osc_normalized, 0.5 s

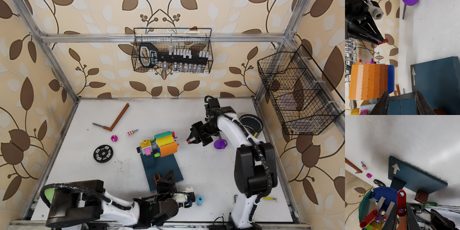R 349 -136 143, 3 60 -80, -77 -50 -40, 11. L 199 -55 105, 94 -26 -24, -26 -4 -97, 34. Camera -112 -78 901, 63 3 -78, 2 -100 -2

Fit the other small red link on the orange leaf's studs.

[-0.105, 0.111, 0.121, 0.181, 0.196, -0.129, 1.00, 0.000, 0.000, 0.000, 0.000, 0.000, 0.000, 0.27]
